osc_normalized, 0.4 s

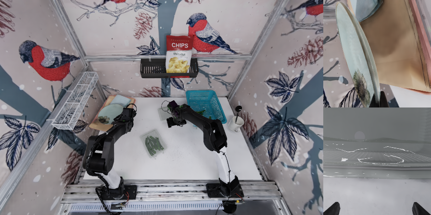R 427 -50 47, 21 5 -98, 23 -97 0, 82. L 421 363 119, 55 60 -58, -42 -40 -81, 3. Camera -107 60 898, 64 -1 -77, -2 -100 0

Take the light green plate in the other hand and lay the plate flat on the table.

[-0.134, -0.028, 0.183, 0.249, 0.083, -0.016, -0.08, -0.247, -0.270, 0.078, -0.006, -0.005, -0.282, 1.00]
